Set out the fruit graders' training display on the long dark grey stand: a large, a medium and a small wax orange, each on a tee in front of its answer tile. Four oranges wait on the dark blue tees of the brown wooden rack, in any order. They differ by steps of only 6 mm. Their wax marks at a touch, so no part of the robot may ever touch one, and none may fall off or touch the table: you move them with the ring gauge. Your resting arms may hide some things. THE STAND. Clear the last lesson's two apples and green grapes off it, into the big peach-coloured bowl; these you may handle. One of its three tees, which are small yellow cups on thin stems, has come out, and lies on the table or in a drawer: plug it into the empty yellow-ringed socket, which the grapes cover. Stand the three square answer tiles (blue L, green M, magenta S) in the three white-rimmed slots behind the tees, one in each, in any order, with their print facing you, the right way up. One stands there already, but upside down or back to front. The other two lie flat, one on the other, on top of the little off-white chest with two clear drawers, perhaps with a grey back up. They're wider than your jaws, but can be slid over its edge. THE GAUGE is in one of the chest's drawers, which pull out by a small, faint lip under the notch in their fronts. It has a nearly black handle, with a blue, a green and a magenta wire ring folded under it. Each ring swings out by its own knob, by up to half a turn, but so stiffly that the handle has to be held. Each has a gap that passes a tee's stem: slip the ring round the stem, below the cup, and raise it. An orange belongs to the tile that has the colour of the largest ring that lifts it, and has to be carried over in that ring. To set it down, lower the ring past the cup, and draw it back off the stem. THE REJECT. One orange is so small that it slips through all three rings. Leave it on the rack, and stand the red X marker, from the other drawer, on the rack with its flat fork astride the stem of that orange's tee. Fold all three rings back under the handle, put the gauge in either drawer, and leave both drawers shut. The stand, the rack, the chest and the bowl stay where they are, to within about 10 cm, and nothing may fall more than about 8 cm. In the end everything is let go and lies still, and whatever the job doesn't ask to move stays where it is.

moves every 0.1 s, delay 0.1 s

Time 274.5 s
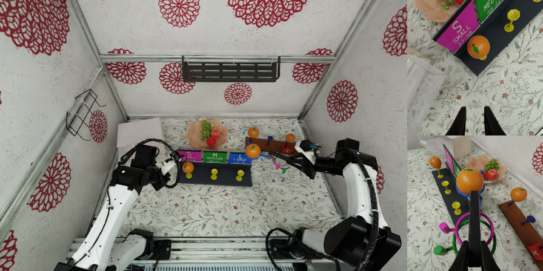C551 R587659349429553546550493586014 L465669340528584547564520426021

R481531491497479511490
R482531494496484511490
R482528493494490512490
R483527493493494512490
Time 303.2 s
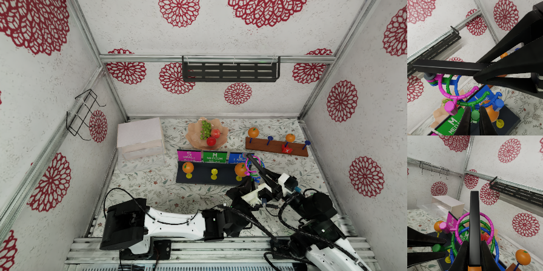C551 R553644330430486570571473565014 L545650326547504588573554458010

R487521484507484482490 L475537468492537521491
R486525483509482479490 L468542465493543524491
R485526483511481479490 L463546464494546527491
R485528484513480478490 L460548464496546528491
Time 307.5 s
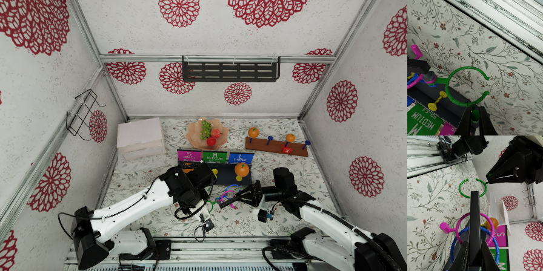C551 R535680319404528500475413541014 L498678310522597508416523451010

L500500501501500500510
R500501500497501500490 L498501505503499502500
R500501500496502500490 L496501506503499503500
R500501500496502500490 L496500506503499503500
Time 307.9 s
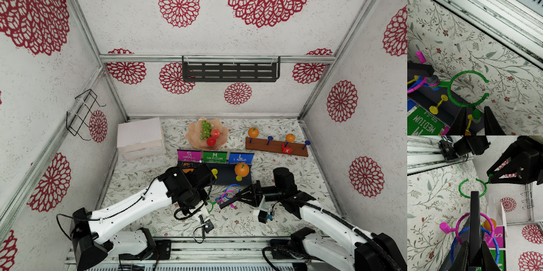C551 R535680319404528500474411537014 L498677309525597504416524452021

R500501500496502500490 L495495506503499503500
R500501501497501499490 L494491506503499503500
L491484505503495503500
L489480504502491503500
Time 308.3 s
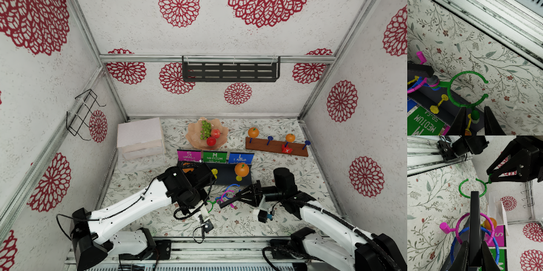C551 R535680319404528500475411539014 L498675308525597505416524452021

R504499501497502500490 L484479503501480502500
R507497501496505500490 L480479501501470501500
R514491502493510501490 L476480501501459497500
R521487502491514502490 L475480501500452495500
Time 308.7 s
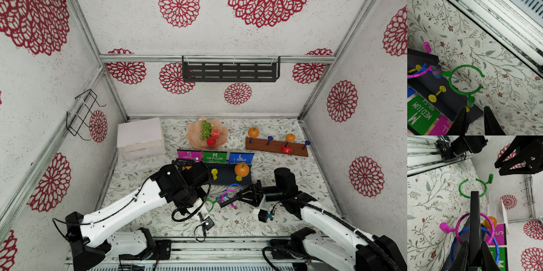C551 R536680320404528501475412541014 L496670308525596507422525443021

R529484507487521504490 L476482505500448491500
R534484510484526506490 L477485507498447490500
R536484514482530508490 L480490515498447487500
R537485516481532509490 L482495521497448486500
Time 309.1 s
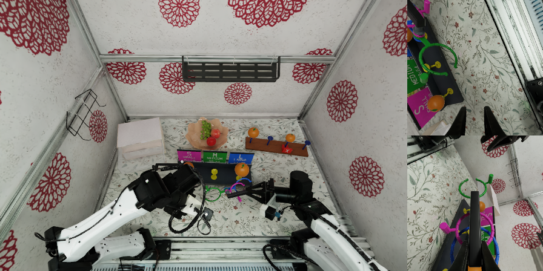C551 R545671323405522523492413549014 L489663307531593518462530413021

R537486519481532511490 L483499534497448485500
R538488521481533512490 L486499545498449483500
R538489522482533515490 L484500558500450482500
R539489521483533516490 L481501565501452481500
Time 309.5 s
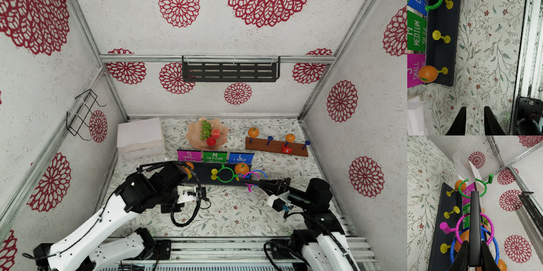C551 R556664327414516549516419556014 L483662312532591528506527404021

R541490522484534519490 L472503568503454481500
R543492523485534520490 L466504569504457482500
R545496523486534522490 L462505560505463486500
R546499524486534524490 L462505552505468489500
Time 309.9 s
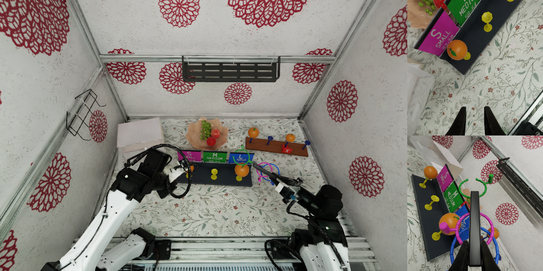C551 R569660334435511575552434554014 L471665332527586543560520423021

R547504524486534526490 L471504537504477493500
R547506524488534526490 L478502527504484495500
R545512525488532526490 L488500518503491497500
R542518526487531525490 L493500513503494499500
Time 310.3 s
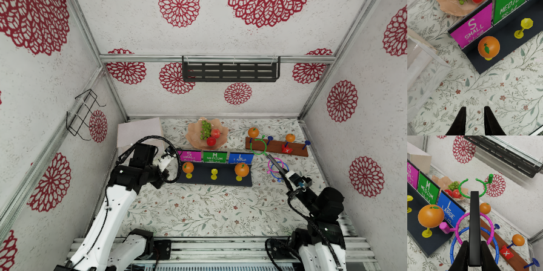C551 R581663340459513590581460543014 L462667341523584550578515439021

R536527528486528523490 L496500511503496500500
R531532528485526521490 L496500510502496500500
R519534527487520516490 L496501510502496501500
R511531527488517512490 L496500509502496501500
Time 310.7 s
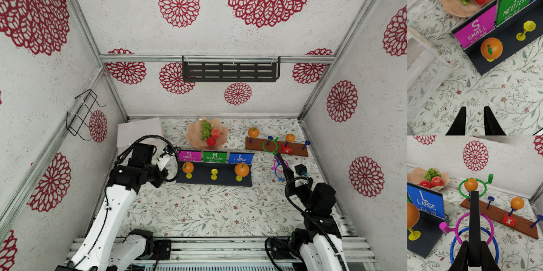C551 R590674347478525594595485526014 L461667342523583551579515440021

R500525529491511507490 L496500508502497501500
R493518533494507504490 L496500506502497501500
R488508535499502501490 L496501504
R485496538504499499490 L497501502
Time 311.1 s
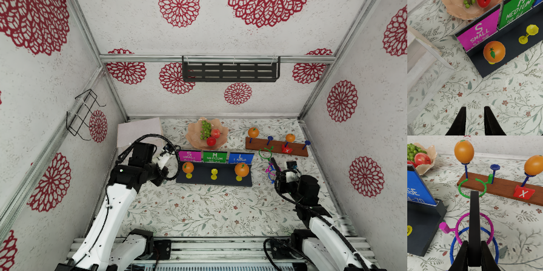C551 R590692353484546587598502518014 L461667344523582552580515442021

R485483538510497498490 L498501501
R485476537512496498490 L498500500
R488479528512497499490
R491483521510497499490
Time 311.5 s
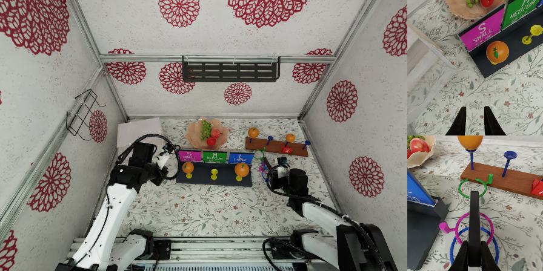C551 R584700360480553582598504521014 L460667345521582553581516443021

R494483515509498499490
R496482513508499499490
R497481512508499499490
R498481512508499499490
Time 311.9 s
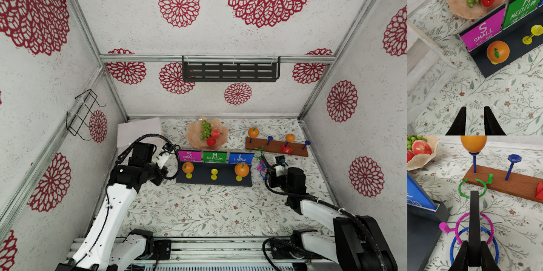C551 R583700362479552583597504522014 L460667345521582554581516444021

R498481512508499499490
R498482512508500499490
R498484510507500498490
R499490506505500498490
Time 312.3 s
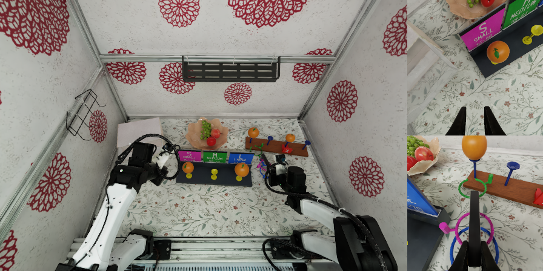C551 R582697363479549585597503523014 L460667345521582554581516444021

R500496502
hold
hold
R500502499
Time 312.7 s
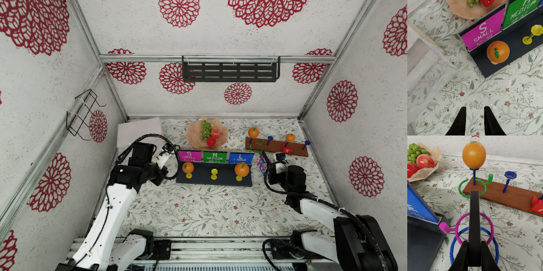C551 R582695365480546586597501522014 L460667345521582554581516444021

R500502499
R500502499
R500502499
hold
